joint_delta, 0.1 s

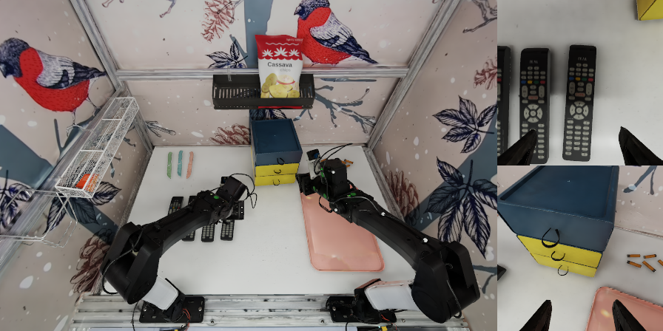R joints 24 78 55 -7 4 2, 395 -149 210, 81 28 -52, 32 -95 0, 60. L joints -35 87 59 -38 -15 -32, 309 140 105, 46 1 -89, 0 -100 -1, 79. Camera -116 53 880, 64 1 -77, 0 -100 -1

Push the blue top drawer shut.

done
